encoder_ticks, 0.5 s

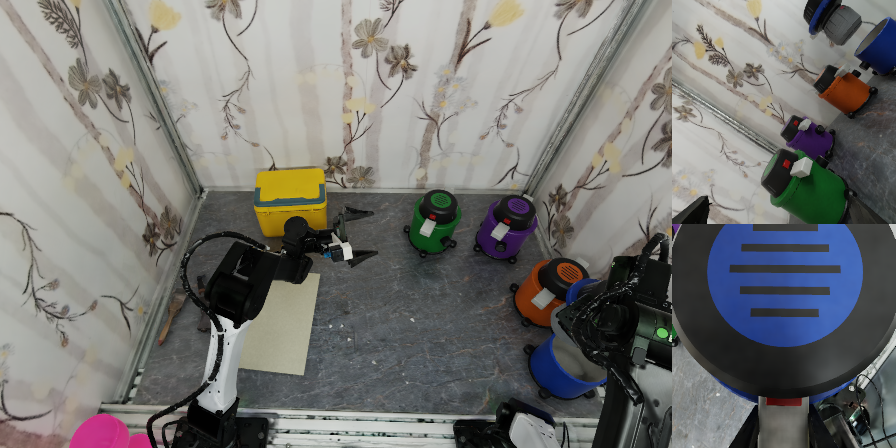R joints -24 52 80 -91 7 34, 132 -384 295, 37 -28 -89, -83 -53 -17, 30. L joints -22 130 72 74 62 42, 421 -27 200, 8 -99 12, -54 -14 -83, 99. Camera -133 39 920, 63 2 -77, 2 -100 -1
1769,2635,2962,1007,2124,2433,30,1803,3530,2870,2895,2748,2523,99

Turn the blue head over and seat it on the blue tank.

1733,2626,2954,1000,2224,2375,12,1799,3521,2858,2880,2756,2525,99
